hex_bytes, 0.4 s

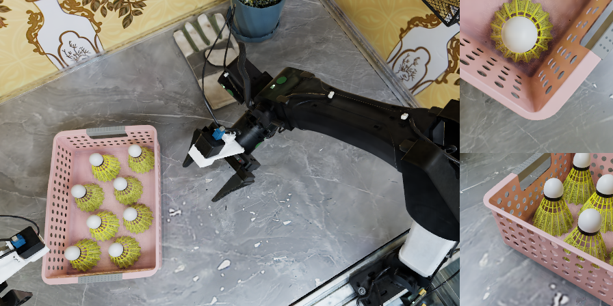R -45 606 161, -69 42 -60, -64 3 76, 81. L -340 592 -17, 17 98 10, 66 -4 -75, 52. Camera 745, 0 95 33, 100 0 0

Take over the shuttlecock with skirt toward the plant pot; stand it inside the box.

8008008008008008001C677B82B78F80D7F78065A5
